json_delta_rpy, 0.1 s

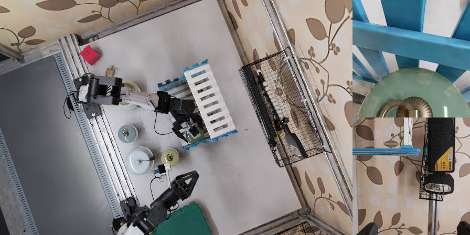R 331 -171 290, 94 34 -1, 1 1 100, 76. L 395 -34 84, 22 -82 -52, -96 -27 2, 80. Camera 326 3 1296, 2 5 -100, 93 -36 0

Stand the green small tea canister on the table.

{"left": {"position": {"x": -2.1, "y": 4.3, "z": 6.9}, "rotation": {"roll": -0.1, "pitch": -0.1, "yaw": 0.0}, "grip": 0.43}}
